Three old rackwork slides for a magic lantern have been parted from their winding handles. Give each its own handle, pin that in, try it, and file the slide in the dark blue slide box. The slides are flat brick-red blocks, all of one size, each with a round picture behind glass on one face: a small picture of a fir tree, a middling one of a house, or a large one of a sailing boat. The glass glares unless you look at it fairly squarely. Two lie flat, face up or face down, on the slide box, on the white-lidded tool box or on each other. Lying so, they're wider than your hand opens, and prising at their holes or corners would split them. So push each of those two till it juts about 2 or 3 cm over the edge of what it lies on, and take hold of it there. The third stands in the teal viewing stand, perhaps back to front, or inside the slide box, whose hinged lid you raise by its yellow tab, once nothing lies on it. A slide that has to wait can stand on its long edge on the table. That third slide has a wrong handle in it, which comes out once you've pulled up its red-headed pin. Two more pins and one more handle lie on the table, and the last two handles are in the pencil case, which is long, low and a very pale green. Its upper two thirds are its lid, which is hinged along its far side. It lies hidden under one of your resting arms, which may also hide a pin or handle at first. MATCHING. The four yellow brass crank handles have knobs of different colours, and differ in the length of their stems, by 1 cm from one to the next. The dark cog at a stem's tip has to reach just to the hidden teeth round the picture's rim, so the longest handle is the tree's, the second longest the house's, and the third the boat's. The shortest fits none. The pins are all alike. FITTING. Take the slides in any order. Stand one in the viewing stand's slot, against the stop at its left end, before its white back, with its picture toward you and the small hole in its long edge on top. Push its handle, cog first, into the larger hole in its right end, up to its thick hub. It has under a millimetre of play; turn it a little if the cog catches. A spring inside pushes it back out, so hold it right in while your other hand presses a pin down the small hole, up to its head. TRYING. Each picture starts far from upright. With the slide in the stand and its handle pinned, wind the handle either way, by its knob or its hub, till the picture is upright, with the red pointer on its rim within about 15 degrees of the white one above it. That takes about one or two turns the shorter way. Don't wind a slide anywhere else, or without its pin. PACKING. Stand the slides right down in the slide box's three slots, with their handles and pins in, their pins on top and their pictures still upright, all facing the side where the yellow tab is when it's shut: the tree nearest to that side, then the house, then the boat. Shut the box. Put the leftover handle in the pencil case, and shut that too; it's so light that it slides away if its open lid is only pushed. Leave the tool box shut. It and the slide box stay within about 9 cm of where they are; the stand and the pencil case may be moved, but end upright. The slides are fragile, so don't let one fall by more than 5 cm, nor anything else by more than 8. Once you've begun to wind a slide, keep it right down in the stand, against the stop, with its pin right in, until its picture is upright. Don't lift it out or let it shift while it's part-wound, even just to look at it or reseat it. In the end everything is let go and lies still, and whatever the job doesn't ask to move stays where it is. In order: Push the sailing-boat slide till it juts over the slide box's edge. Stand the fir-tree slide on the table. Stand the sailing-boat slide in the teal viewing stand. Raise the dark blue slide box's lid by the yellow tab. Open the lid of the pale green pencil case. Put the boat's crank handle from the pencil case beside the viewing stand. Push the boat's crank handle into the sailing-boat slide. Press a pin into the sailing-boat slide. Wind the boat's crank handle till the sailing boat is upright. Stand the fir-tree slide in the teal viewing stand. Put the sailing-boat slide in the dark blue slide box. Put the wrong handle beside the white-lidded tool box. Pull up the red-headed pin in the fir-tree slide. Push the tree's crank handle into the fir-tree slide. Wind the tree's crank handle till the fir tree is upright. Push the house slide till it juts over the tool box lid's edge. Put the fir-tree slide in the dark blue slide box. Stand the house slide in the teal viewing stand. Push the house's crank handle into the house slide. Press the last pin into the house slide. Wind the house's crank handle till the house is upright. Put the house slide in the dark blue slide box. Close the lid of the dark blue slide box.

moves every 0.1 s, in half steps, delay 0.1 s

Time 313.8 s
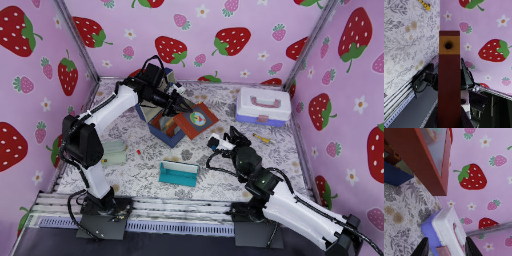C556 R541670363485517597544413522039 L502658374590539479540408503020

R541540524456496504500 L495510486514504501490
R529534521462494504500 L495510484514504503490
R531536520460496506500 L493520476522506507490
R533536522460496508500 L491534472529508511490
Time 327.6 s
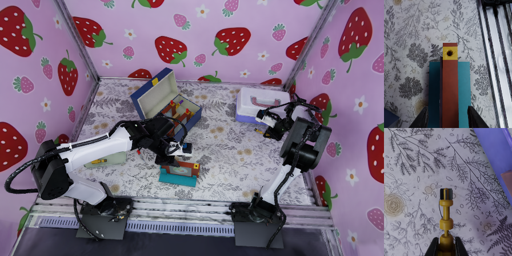C556 R591710382470593522560500580018 L492691339556583494485503401047

R424424414496518500490 L440436509509508520512
R432448421494514502490 L419456514511508525500
R440462431498512500490 L401476517512506531500
R462472452500510500490 L420494510510506530500
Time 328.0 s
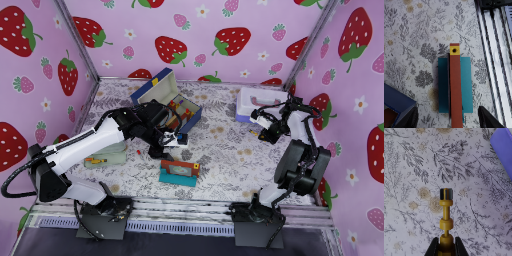C556 R579698369471593523565501576018 L486677342553585498483508402064

R458476454502506500490 L421500512507504528500
R454480454 L415504516507502526500
R441484443504500498490 L401502527509498528500
R456484456 L423502520507500522500
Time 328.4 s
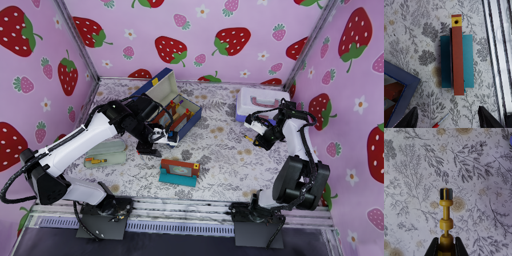C556 R570696361470593522565503576018 L474675345543590502483510402064

R458488458506500500490 L425506518505498522500
R454498456504496500490 L419512520503496522500
R441504447504492500490 L405512527503492524500
R456498462506494500490 L425510520503496520500
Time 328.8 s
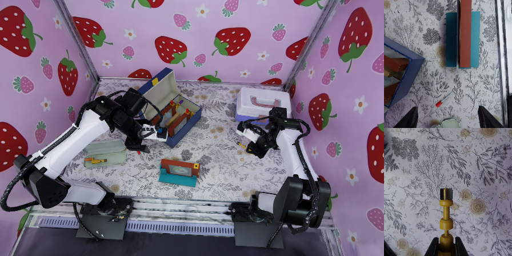C556 R562696352470593520561503579018 L462674349536593506486512402064

R458504466508492500490 L427514518501496520500
R454510466506488502490 L423518520499494522500
R440518459508480502490 L407520525499488524500
R455508476510486501490 L427518518499492520500
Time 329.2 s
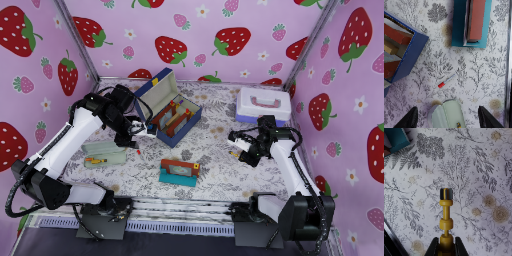C556 R553699344468593516554504584018 L451675354528595510492513401064

R457510484512486501490 L427522516495494518500
R455514488512484503490 L423528516493492518500
R445520483512476503490 L409532521491488520500
R458512492512484503490 L431532514491492518500
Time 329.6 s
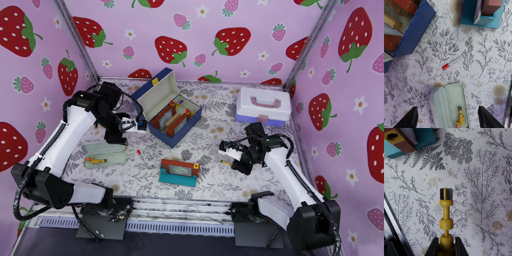C556 R546703337466593511542505590018 L440676358521597514499514401064

R456510502514484505490 L433540513487494517500
R452512506514484505490 L427546514485494517500
R442518501512478505490 L413552518483490519500
R454512506512484505490 L432546511485494515500
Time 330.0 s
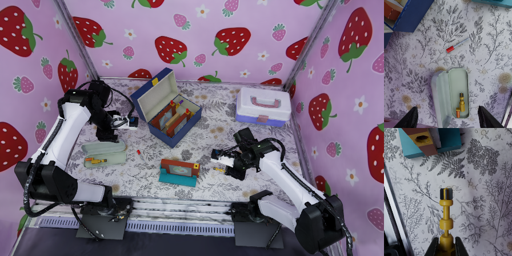C556 R539707332464593506530505595018 L429678362514598513506512401064

R455510514512488507490 L434550511487496513500
R453508520512490507490 L431556514485496513500
R445510519512486507490 L419564518483494513500
R455506520512490507490 L437556513485498513500
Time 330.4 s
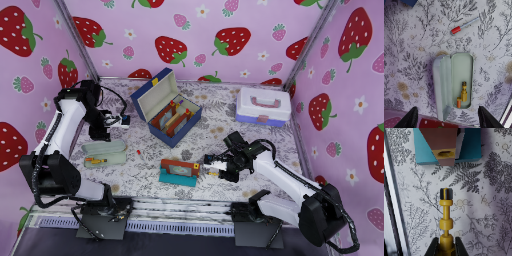C556 R532711331464593502519506598018 L418683365508599511512510401064

R469498522512496507490 L442562509485500511500
R481492523512502507490 L446564507486502509500
R487490521510502507490 L442570507484500509500
R489490519510502505490 L448566505484500509500
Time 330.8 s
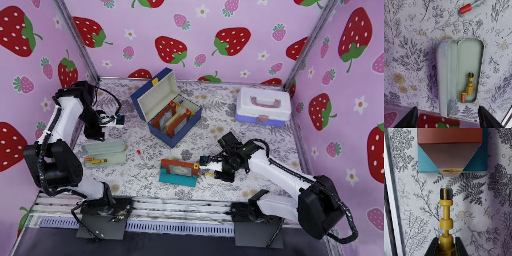C556 R529712331463593501516505599018 L409689369504600508514507401064

R489490517508502506490 L466548500486502507500
R491490516508502506490 L478546493488504505500
R491490514508502506490 L481548489486504503500
R493492510506502504490 L483552487486504503500
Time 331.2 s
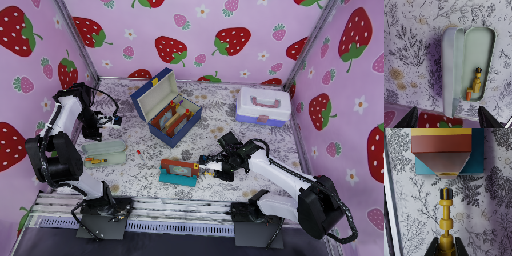C556 R528712332462592503516503599018 L405694371502600507514506401064

R496494506 L483552487486502503500
R498494504 L485548487486502503500
R498496502 L487544485486502503500
L487544485486502503500
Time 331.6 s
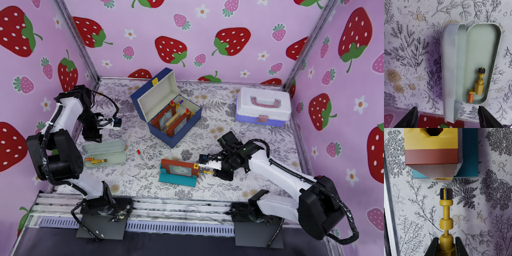C556 R528711333461592505517501599018 L403697372501600506514505401064

L487544483486502503500
L489540481486502501500
L491536480486502501500
L493532480486502501500
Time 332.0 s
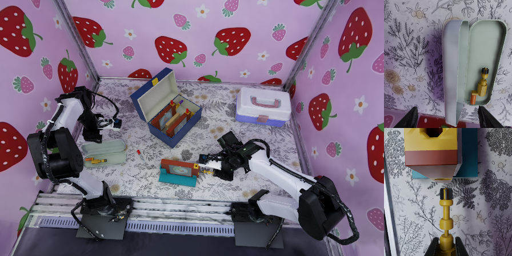C556 R528711333461592506517501599018 L402700372501600505513505401064

L495530478486502501500
L495530478486500501500
L495528476486500501500
L495524480488500501500
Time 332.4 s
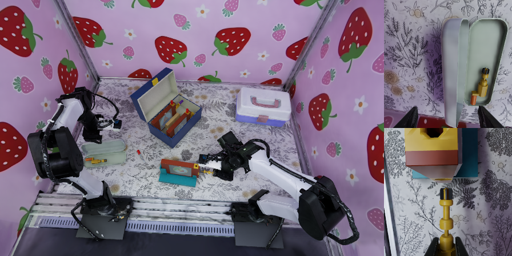C556 R528711333461592505517501599018 L402701372500600504513504401064

L495512488492500500500
L498504494
hold
hold
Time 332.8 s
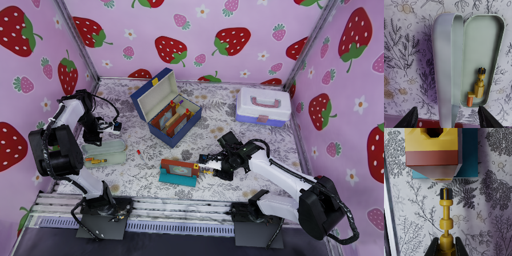C556 R528711333461592505517501599018 L401704370500600500513500401064

hold
R496498500
R494496498500500502490
R492496498
R492496500
R492496500
R496496502
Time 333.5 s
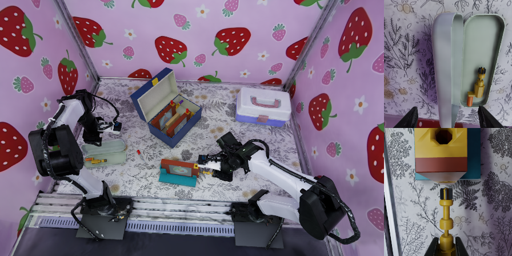C556 R527711333461592505516502599018 L401704370500600500513500401064

R496496504
R498496504
R498496504
R498496504
R498496504
R498498504
hold
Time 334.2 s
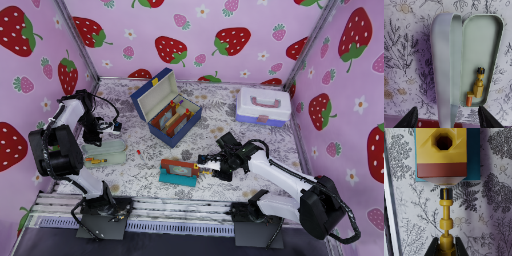C556 R526711333460592505517502599018 L401704370500600500513500401064

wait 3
R498500502
R494500502
R492500502
R490502501
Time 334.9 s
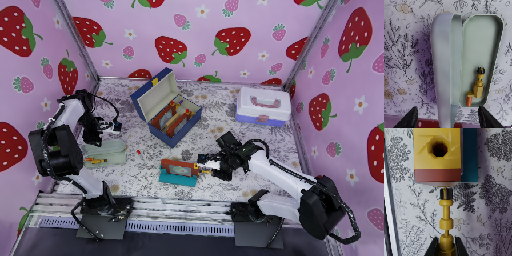C556 R526710333460591506517501599018 L401704370500600500513500401064

R490504499
R488504499
R488502499
R492502500
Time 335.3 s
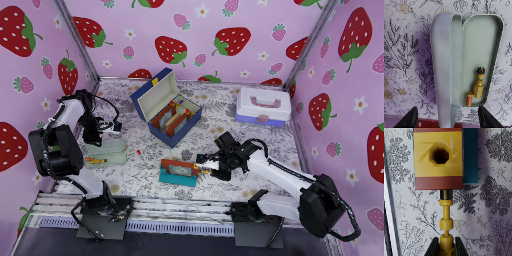C556 R525710333461592506517501599018 L401704370500600500513500401064

R494502502
R494500502
R494500502
R494500500
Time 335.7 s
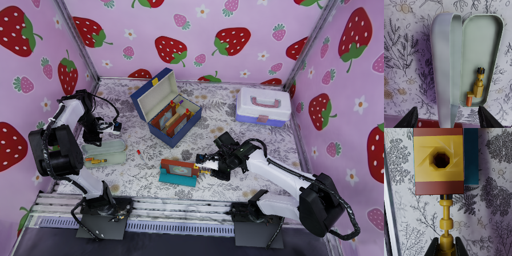C556 R525710333461592506517501599018 L401704370500600500513500401064

R496500500
hold
hold
hold
